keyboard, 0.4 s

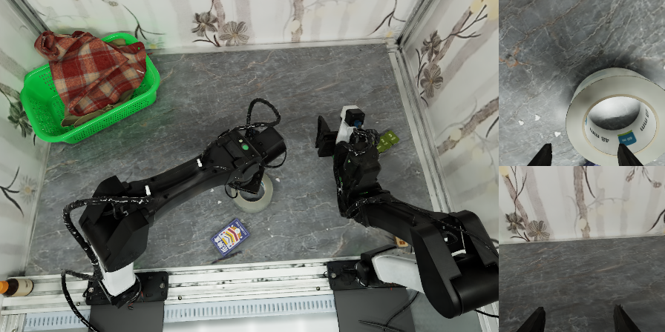R 207 708 397, -15 18 97, 99 11 13, 56. L -30 776 258, -6 99 14, 96 9 -26, 56. Camera 865, -1 93 36, 100 1 0

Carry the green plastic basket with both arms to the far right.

R> a54 f5 w9 k6 q3 j4 L> a56 r4 w15 i5 e6 j3
